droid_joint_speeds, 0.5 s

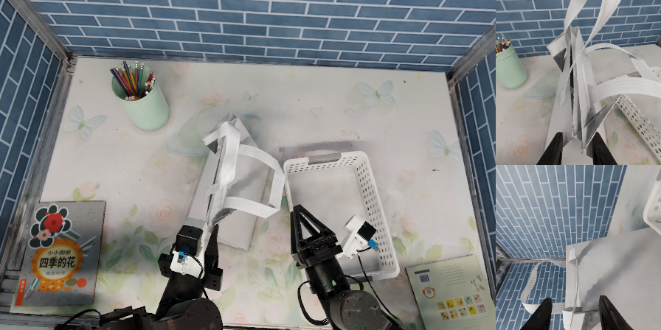R joints 52 64 14 49 25 91, 266 -91 215, 90 43 -1, -1 0 -100, 45. L joints -69 65 41 -13 -52 -31, 230 73 220, 91 -18 -36, -19 -98 1, 28. Camera 147 -1 796, 34 1 -94, 6 -100 1

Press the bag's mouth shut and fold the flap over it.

[0.00, 0.00, 0.00, 0.02, 0.00, 0.00, 0.50, 0.00, 0.01, 0.02, -0.04, 0.01, -0.02, 0.41]
